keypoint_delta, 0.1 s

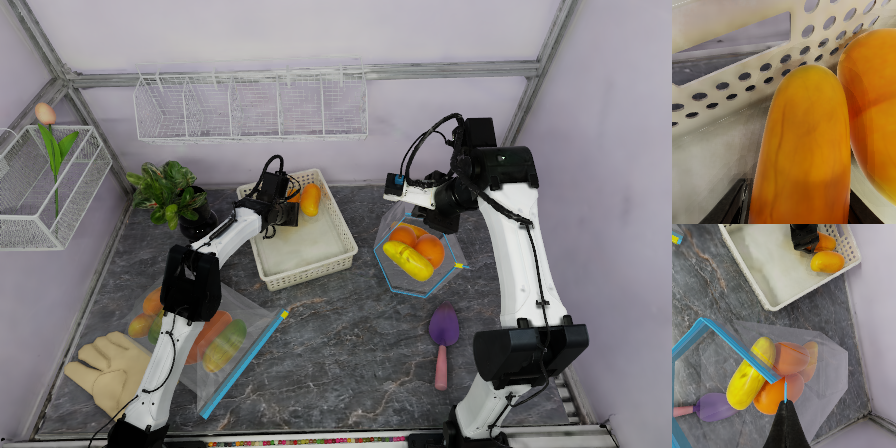R 157 567 489, -38 84 38, 21 -32 92, 1. L -156 851 738, 10 76 65, 99 -3 -12, 56. Camera 875, 0 77 63, 100 1 0

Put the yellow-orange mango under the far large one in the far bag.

R500500500501498504499501496 L499497502493497505508497503
